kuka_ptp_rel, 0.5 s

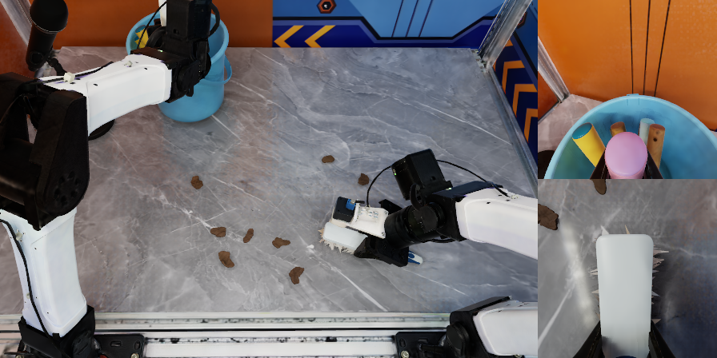R joints 18 75 26 -25 -23 -54, 195 -174 21, 14 45 -88, 96 -26 2, 32. L joints -23 116 87 6 -42 -12, 560 187 227, 89 35 -28, 35 -93 -7, 23. Camera -116 4 720, 55 -1 -84, -1 -100 0

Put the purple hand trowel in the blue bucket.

R: GRIP(0.0)
L: PTP_REL {A1 0.17, A2 -0.16, A3 -0.38, A4 0.48, A5 0.45, A6 0.10}
L: GRIP(0.0)
